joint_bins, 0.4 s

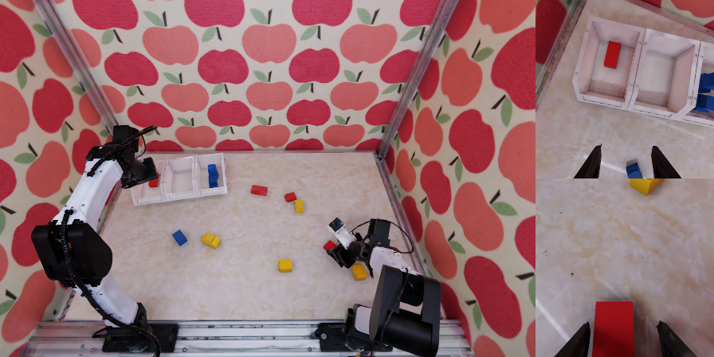R joints -18 75 25 -15 -35 -52, 265 -291 28, 50 43 -75, 66 -75 2, 59. L joints 3 101 98 -58 -6 -17, 435 345 204, 47 13 -87, 35 -93 5, 46. Camera -132 -66 873, 64 1 -77, 0 -100 -1

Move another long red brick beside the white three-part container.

128 129 128 128 127 127 49 128 129 129 128 128 128 126
